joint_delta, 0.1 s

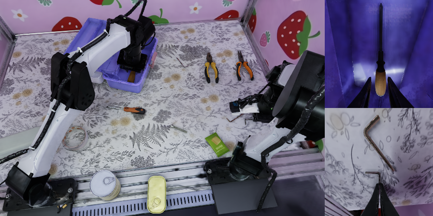R joints -35 87 39 -41 0 -114, 175 -433 13, 1 -2 -100, 98 -21 1, 4. L joints -38 154 147 -78 -12 -21, 435 7 41, 19 11 -97, -27 -95 -17, 33. Camera -132 -45 697, 50 -6 -86, -12 -99 0

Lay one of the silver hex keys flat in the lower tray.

R501501490503500501496 L496427485489500496499
